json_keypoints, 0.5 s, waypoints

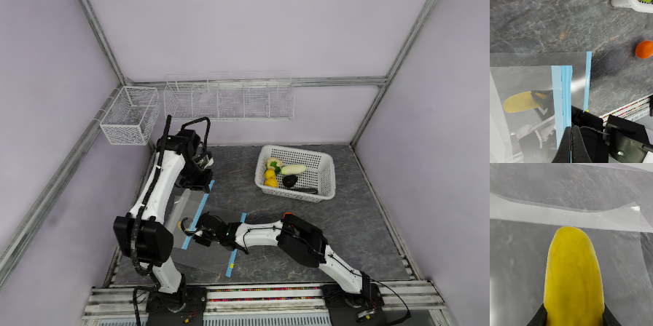R 249 271 28, 40 68 -61, 91 -32 25, 40. L 303 205 238, 2 -29 -96, -26 -93 27, 3. Camera -116 78 886, 64 -2 -77, -2 -100 0
{"right": {"points": [200.6, 188.6, 100.7, 221.7, 280.2, 20.1, 276.8, 260.9, 35.1]}, "left": {"points": [300.5, 238.8, 353.4, 300.4, 193.9, 241.5, 306.2, 215.2, 235.3]}}

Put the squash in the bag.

{"right": {"points": [202.4, 196.6, 99.6, 223.9, 290.2, 22.4, 275.3, 272.8, 36.0]}, "left": {"points": [300.5, 238.8, 353.5, 300.8, 195.2, 241.3, 305.9, 213.8, 235.9]}}
